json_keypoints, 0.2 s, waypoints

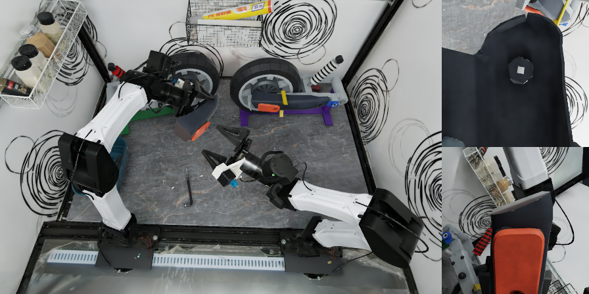R 206 19 317, 42 86 28, 33 -43 84, 88. L 364 51 267, 6 -86 -52, 35 -47 81, 65. Camera -130 -11 886, 49 2 -87, 3 -100 0
{"right": {"points": [155.6, -84.3, 283.9, 188.5, 42.5, 271.8, 223.6, -3.6, 362.4]}, "left": {"points": [357.3, 154.1, 329.2, 379.0, 31.7, 301.7, 349.3, 71.2, 233.0]}}

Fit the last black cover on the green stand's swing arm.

{"left": {"points": [350.9, 154.8, 338.5, 366.2, 40.9, 297.5, 351.4, 60.6, 260.9]}}
